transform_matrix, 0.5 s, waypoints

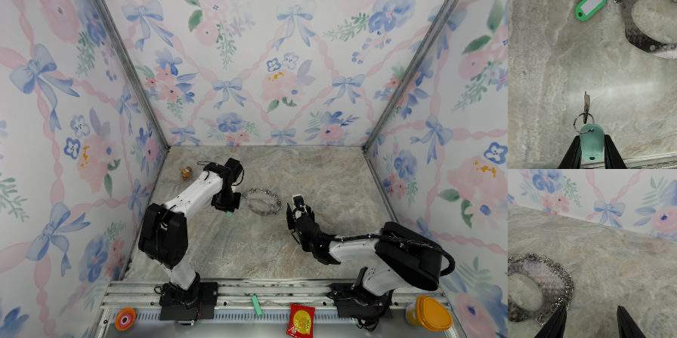R 300 -91 122, 96 12 -26, 16 -98 15, 47. L 279 175 122, 2 -5 -100, -14 -99 4, 19. Camera -123 75 886, 63 0 -78, 0 -100 0
right matrix: 0.238 0.162 0.958 0.300 0.188 -0.975 0.118 -0.091 0.953 0.152 -0.262 0.122; gripper: 0.047
left matrix: 0.989 -0.144 0.016 0.279 -0.143 -0.989 -0.045 0.175 0.022 0.042 -0.999 0.122; gripper: 0.019

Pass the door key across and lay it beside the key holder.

right matrix: 0.148 0.169 0.974 0.270 0.249 -0.960 0.128 0.028 0.957 0.223 -0.184 0.142; gripper: 0.045
left matrix: 0.989 0.147 0.029 0.341 0.150 -0.969 -0.195 0.071 -0.001 0.197 -0.980 0.150; gripper: 0.000
